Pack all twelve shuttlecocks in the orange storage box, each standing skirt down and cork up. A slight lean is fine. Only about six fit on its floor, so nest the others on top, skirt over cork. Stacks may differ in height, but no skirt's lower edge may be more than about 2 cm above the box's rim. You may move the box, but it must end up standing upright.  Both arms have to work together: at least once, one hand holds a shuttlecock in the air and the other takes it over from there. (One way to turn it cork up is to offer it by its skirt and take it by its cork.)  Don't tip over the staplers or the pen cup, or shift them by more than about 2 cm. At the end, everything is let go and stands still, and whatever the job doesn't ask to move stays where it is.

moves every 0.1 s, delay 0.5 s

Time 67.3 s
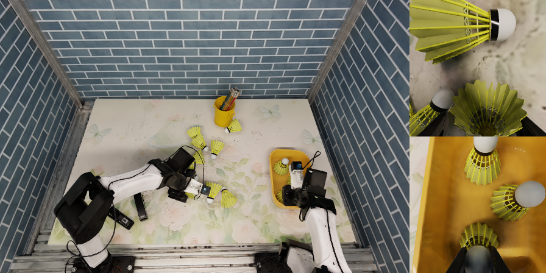C555 R581716342500585553600499501025 L487725348531594517469527409071

R497500500 L500500500500500500488
R498500500 L500500500500500500488
L500500500500500500488
L500500500500500500494
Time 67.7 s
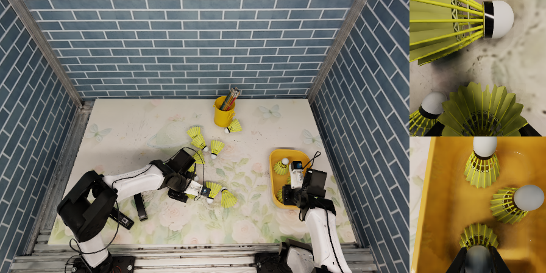C555 R581716343500584555600499501025 L486727347529594515469525408059

L500500500500500500494
L500500500500500500494
L500500500500500500504
R500500500499500500519
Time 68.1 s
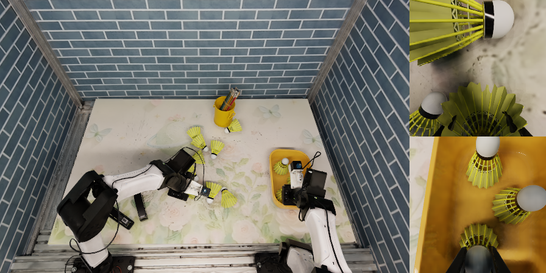C555 R580716343499584555600500502025 L486727347529594515469525408049

R500500500499500500519
R500500500499500500512
hold
hold
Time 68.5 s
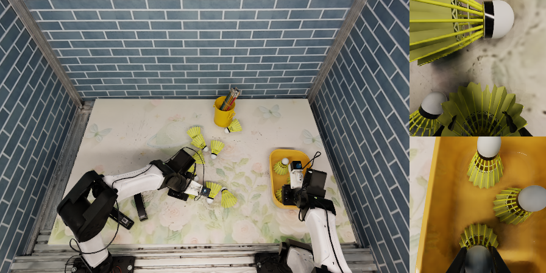C555 R580716343499584555600501502025 L486727347529594515469525408049

hold
L500487500499498500500
L500475500498497500500
R501498500 L499462498494490500500
